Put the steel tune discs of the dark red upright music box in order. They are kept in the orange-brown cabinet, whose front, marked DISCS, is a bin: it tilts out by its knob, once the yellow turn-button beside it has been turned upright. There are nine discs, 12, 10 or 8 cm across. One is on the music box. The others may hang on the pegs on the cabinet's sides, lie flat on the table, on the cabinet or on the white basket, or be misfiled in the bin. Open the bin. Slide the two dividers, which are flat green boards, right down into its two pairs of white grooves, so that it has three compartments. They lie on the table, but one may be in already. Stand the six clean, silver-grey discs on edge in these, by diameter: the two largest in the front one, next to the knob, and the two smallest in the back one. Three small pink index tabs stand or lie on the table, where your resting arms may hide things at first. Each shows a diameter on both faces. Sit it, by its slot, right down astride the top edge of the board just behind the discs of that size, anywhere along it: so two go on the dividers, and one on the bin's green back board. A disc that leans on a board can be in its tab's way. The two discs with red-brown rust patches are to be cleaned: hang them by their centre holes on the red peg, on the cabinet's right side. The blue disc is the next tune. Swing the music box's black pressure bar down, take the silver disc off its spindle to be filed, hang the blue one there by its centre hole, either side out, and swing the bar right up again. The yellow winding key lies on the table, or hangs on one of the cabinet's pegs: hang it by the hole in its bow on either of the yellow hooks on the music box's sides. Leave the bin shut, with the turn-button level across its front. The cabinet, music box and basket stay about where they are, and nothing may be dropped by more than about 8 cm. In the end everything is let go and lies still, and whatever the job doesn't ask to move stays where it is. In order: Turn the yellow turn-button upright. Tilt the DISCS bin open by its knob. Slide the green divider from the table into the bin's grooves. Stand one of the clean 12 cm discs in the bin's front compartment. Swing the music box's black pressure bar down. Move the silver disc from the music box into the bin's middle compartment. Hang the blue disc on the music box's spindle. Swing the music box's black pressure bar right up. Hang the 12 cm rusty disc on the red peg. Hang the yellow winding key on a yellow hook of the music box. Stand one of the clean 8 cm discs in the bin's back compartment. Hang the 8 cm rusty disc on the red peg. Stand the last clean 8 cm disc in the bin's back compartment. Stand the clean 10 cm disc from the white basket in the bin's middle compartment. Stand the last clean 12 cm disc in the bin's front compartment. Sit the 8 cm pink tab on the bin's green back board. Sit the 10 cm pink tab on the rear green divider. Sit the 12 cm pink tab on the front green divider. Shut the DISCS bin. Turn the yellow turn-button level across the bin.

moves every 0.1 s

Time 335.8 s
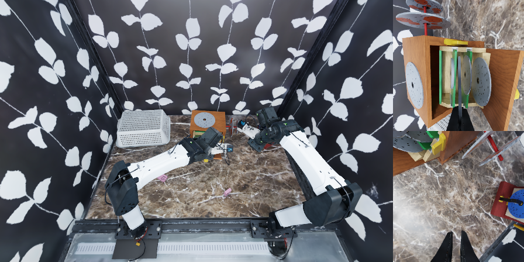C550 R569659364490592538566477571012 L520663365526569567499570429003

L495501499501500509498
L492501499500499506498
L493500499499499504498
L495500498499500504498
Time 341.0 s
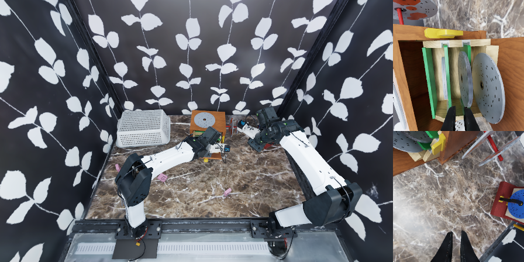C550 R569659364491592538566477571012 L518673373522571567492570429012

L485445515509498501500
L485446541512495502500
L484445557514494503500
L488459565514493505500
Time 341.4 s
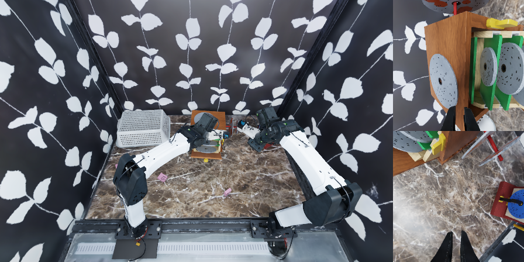C550 R569659364491592538566477571012 L515658383521563575496577436012

L493472567513493507500
L499485562512493507500
L503490557511494506500
L503492544510495504500
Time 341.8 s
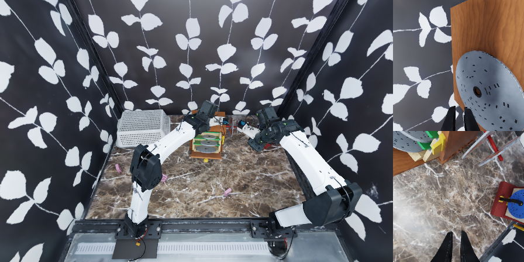C550 R569659364491592538566477571012 L515654406511555583495583445012

L504490535509496502500
L502487520507497501500
L501485511506498500500
L500486504505498499500
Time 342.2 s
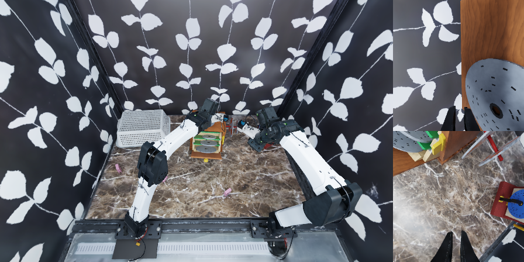C550 R569659364491592538566477571012 L515655412508552585494585448012

L500487503504499499500
L500488502504499499500
L500489502503499499500
L500489502503499499500
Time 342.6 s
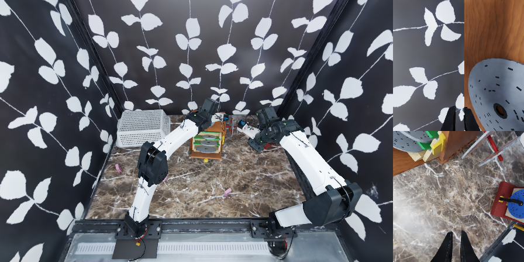C550 R569659364491592538566477571012 L515654413508551586494586450012

L500490501
L500493500
L501497499
L501498499
